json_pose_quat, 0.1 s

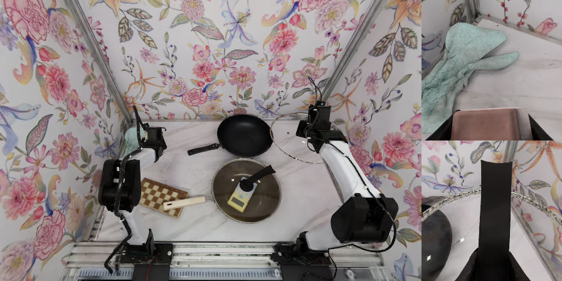R 433 -367 278, 73 -34 -60, -39 -92 5, 33. L 481 357 109, 68 36 -63, 47 -88 0, 69. Camera -129 43 885, 63 1 -77, 1 -100 -1
{"right": {"position": [0.433, -0.367, 0.278], "rotation": [0.110, 0.878, -0.166, 0.435], "gripper": 0.033}, "left": {"position": [0.481, 0.357, 0.109], "rotation": [0.104, -0.877, -0.218, -0.416], "gripper": 0.069}}

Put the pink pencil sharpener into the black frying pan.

{"right": {"gripper": 0.000}, "left": {"position": [0.485, 0.336, 0.123], "rotation": [0.095, -0.880, -0.193, -0.424], "gripper": 0.028}}
